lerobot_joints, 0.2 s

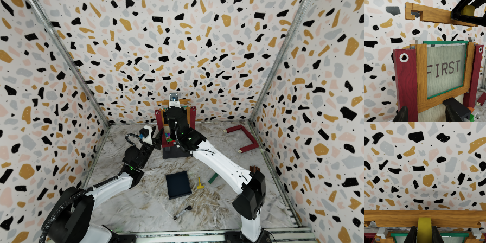R joints 44 111 112 -6 38 3, 477 10 424, 99 9 -5, 9 -100 -1, 16. L joints -27 90 46 56 -2 0, 426 96 312, 88 -42 21, -43 -90 2, 40. Camera -43 -27 865, 68 0 -73, -2 -100 -2
{"right_j1.pos": 43.5, "right_j2.pos": 110.8, "right_j3.pos": 112.4, "right_j4.pos": -5.7, "right_j5.pos": 38.3, "right_j6.pos": 3.3, "right_grip.pos": 17, "left_j1.pos": -26.9, "left_j2.pos": 90.1, "left_j3.pos": 45.8, "left_j4.pos": 56.1, "left_j5.pos": -1.6, "left_j6.pos": -0.2, "left_grip.pos": 43}

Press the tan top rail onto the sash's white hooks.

{"right_j1.pos": 43.0, "right_j2.pos": 111.7, "right_j3.pos": 111.9, "right_j4.pos": -5.6, "right_j5.pos": 37.4, "right_j6.pos": 3.1, "right_grip.pos": 1, "left_j1.pos": -26.9, "left_j2.pos": 90.1, "left_j3.pos": 45.8, "left_j4.pos": 56.1, "left_j5.pos": -1.6, "left_j6.pos": -0.2, "left_grip.pos": 43}
